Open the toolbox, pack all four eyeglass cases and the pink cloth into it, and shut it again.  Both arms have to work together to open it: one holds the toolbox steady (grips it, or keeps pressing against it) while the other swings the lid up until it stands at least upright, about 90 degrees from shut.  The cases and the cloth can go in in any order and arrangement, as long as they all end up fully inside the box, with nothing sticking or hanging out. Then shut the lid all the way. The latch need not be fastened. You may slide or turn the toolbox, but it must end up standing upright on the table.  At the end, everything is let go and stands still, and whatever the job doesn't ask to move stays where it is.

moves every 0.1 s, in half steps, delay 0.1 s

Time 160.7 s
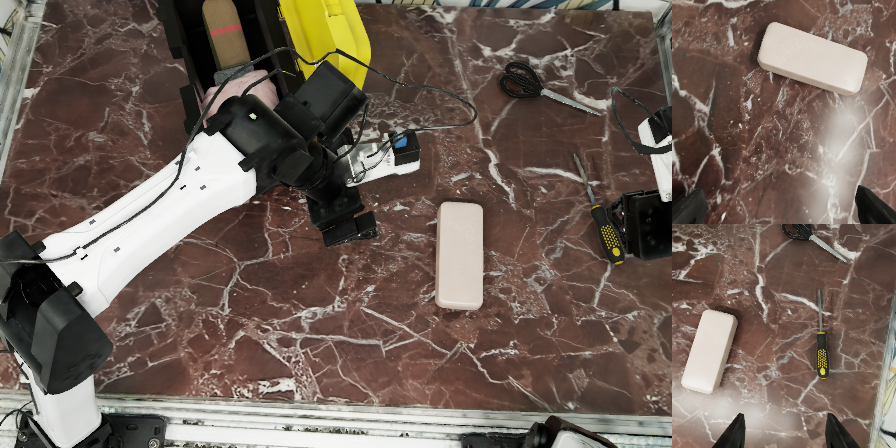C570 R582664312492587548598499518052 L511687318545589503523491403094

L621544474523432515500
L617544483531418508500
L596536496536408500500
L583524509542404491500
L559512522545402485500
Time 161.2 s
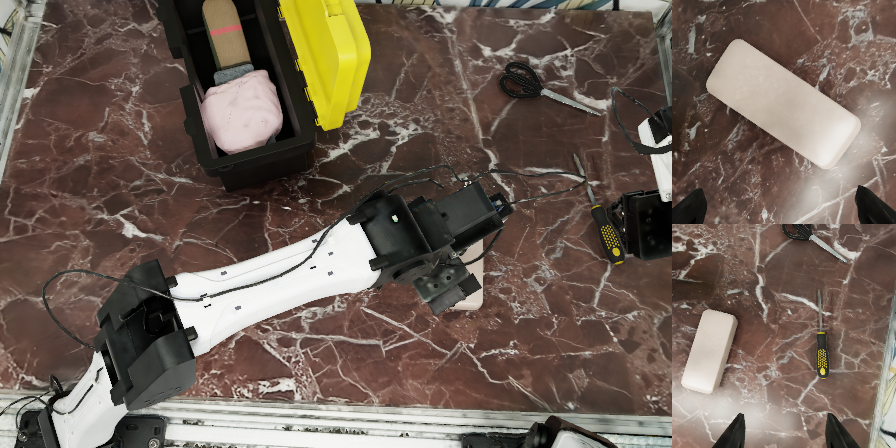C570 R582664312492587548598499518052 L536702305528591532561508421094

L544502527547402479500
L526498534546404473500
L516496533546406469500
L504500534540414469500
L498502534536422468500
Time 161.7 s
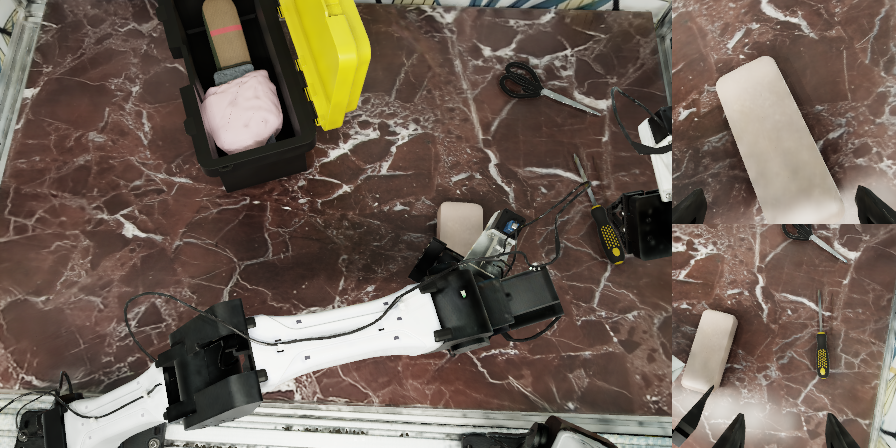C570 R582664312492587548598499518052 L544707306517579559591510460094

L490504533526436474500
L490502529519448477500
L491492523513466485500
L489486517512480493500
L491482513512488499500
